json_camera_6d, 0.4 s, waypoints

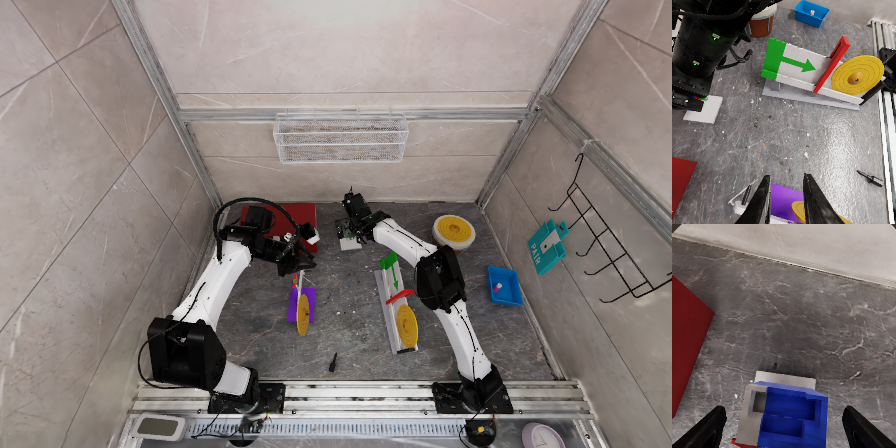R 57 7 1038, -16 1 99, 96 -22 16, 88. L -72 104 774, 78 29 56, 23 69 -68, 24. Camera 901, 0 -64 -77
{"right": {"position": [0.057, 0.007, 1.038], "rotation": [-0.218, -0.976, -0.027, 0.963, -0.219, 0.159], "gripper": 0.088}, "left": {"position": [-0.072, 0.104, 0.774], "rotation": [0.586, -0.662, -0.467, 0.235, 0.690, -0.685], "gripper": 0.024}}

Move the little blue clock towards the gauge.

{"right": {"position": [0.054, 0.002, 1.046], "rotation": [-0.213, -0.976, -0.050, 0.962, -0.218, 0.162], "gripper": 0.088}, "left": {"position": [-0.072, 0.104, 0.774], "rotation": [0.586, -0.662, -0.467, 0.234, 0.690, -0.685], "gripper": 0.025}}
